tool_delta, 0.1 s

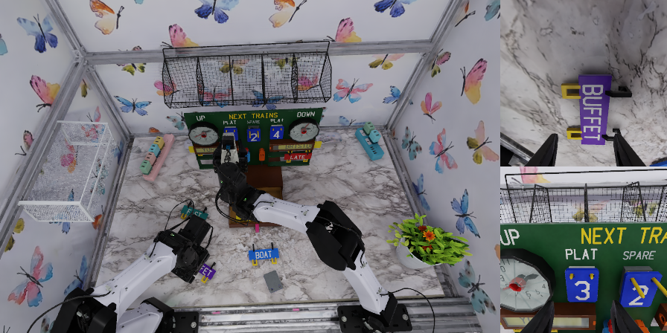R -76 683 558, -4 0 100, 100 2 4, 55. L -188 898 238, 4 100 6, 53 -7 85, 50. Camera 945, -2 82 57, 100 2 0

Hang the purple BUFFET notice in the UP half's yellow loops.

R498500501500499499501 L501509516497500501499
